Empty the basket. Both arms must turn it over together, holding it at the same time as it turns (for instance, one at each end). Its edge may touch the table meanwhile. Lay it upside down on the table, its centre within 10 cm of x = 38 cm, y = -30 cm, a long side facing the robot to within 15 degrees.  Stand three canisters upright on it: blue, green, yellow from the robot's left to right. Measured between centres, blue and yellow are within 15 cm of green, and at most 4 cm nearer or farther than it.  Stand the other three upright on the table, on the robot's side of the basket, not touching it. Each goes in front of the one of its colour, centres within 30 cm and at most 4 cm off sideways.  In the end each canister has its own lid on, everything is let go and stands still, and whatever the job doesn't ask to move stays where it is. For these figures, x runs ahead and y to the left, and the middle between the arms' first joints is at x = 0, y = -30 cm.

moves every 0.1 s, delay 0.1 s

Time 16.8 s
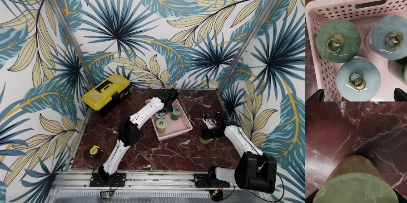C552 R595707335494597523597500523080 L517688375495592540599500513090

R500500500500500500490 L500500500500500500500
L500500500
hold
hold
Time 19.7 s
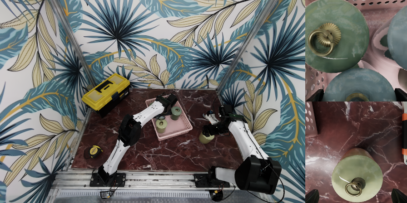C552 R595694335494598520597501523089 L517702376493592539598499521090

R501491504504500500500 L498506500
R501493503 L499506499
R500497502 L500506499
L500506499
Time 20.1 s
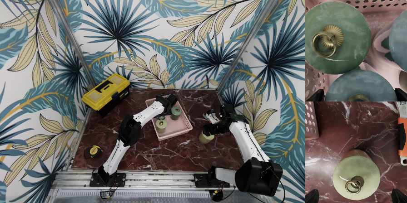C552 R595691336494597523597500523089 L517702376492591540598499522090

L500506499
L500506499
L500505500
hold
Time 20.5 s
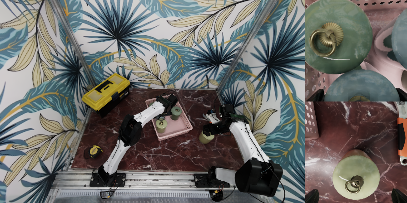C552 R595691336494597524597500523089 L516703376490592539598501522090

hold
L501498501
hold
hold
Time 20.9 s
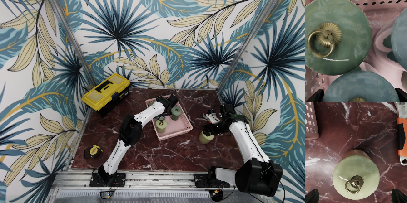C552 R595691336494597524597500523089 L517703376490591539598501522090

hold
hold
L500501499500500500460
L500501499500500500460
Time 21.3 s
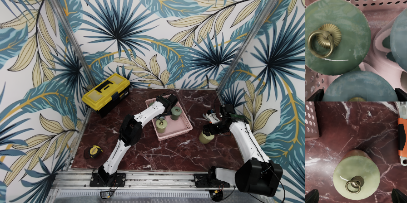C552 R595691336494597524597501523089 L517703376491591539598501522085

L500500499500500500460
L499500499499500500460
L499494498499500501460
L500489497498500502490
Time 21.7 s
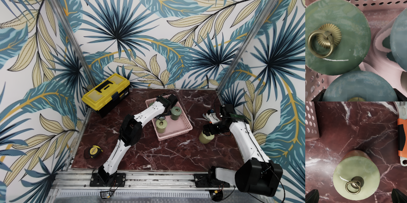C552 R595691336494597524597501523089 L517703376490591539598501522079

L502481499
L505473501500500500490
R492499508500493500500 L506454503506500495490
R483498515500486500500 L506438504512500490490
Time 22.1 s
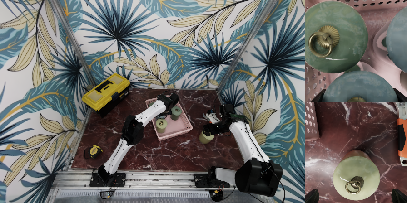C552 R595691336494597524597501523089 L517702376488592537598504522079

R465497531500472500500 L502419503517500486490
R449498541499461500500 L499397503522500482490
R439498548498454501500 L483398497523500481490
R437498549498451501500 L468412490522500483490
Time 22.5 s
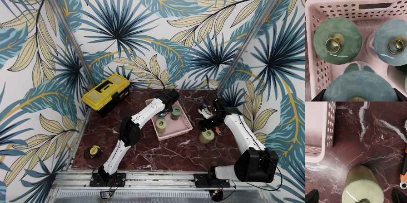C552 R585689347488597523587500548089 L518687375495590544598495521079

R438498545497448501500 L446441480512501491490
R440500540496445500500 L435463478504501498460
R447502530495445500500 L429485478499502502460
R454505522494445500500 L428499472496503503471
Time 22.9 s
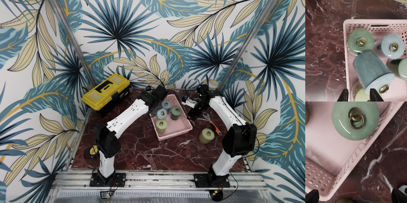C552 R566686368477596517552498585089 L499669368500585553597486522017

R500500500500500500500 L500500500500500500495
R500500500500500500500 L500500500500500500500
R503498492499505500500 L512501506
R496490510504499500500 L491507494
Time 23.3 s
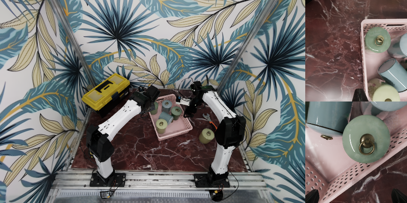C552 R561687372475596512535498594089 L492671365497587550597491522000

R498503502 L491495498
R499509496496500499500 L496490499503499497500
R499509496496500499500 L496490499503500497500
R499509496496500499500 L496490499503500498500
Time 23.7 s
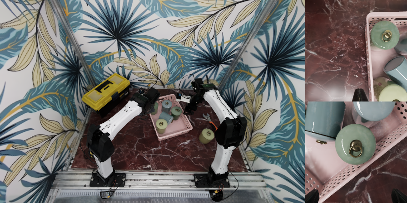C552 R561684375474595516535494593089 L490674364495588547597493523000

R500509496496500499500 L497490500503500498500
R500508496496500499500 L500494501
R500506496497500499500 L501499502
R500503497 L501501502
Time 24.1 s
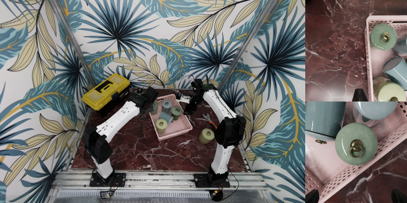C552 R561685375474595515535495594089 L489671364496587549597491523000

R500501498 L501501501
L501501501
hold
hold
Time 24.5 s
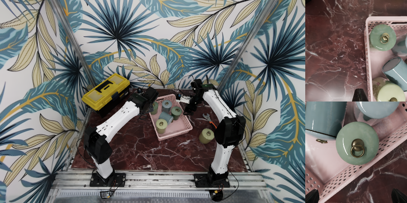C552 R561686375474596514535496594089 L489671364497587550597490523000

hold
R491506501498492499500
R483511501495484498500
R471517508493476498500
R464518512493471499500
R470513511495476500500
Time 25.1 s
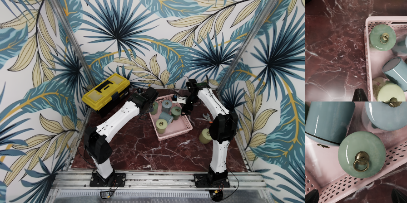C552 R555690377475597505521500598089 L489671364497587550597490523000

R478508506497483501500
R490500498497490501500
R496494497499495502500
R498494496499497502500
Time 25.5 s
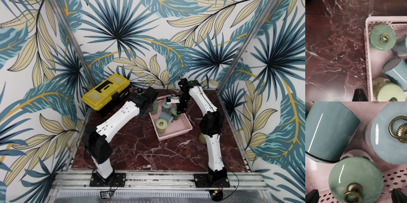C552 R548695381476597499504502600089 L489671364497587550597490523000

R498496496499498502500
R498496497
R498496498
R498496499
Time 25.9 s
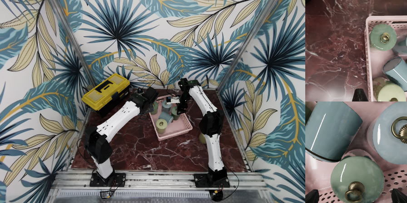C552 R548695381477597498503503600089 L489671364496587549597491523000

R498496500
R499496501
R499498501
hold
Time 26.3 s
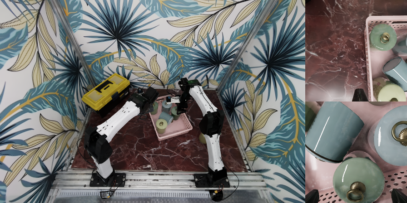C552 R547693380475597497502503600089 L489671364496587549597491523000

hold
hold
R500502502501495501500
R500503504502489502500
R500513506503485502500
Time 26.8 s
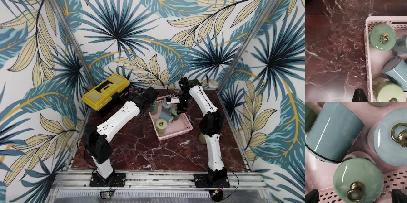C552 R547693380474597498499502600089 L489671364497587550597491523000

R500523507504484502500
R501532504502489501500
R502536504502494501500
R502527505502498501500
